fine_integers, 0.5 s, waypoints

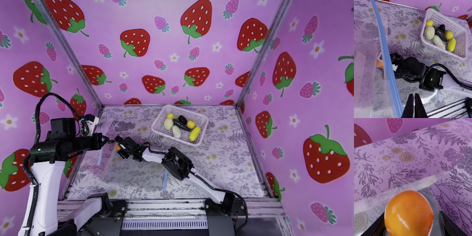R 350 300 25, 43 73 -52, 86 -51 0, 68. L 239 265 318, 59 -36 -72, -14 -93 34, 3. Camera -110 -59 900, 63 -1 -78, -1 -100 0
34987,30002,2526,-20718,-11821,-11546,6815,23881,26451,31833,26102,-263,9018,280

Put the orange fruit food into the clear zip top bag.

32300,23187,12678,-20468,-11785,-11741,6914,23897,26460,31846,26104,-264,9033,0
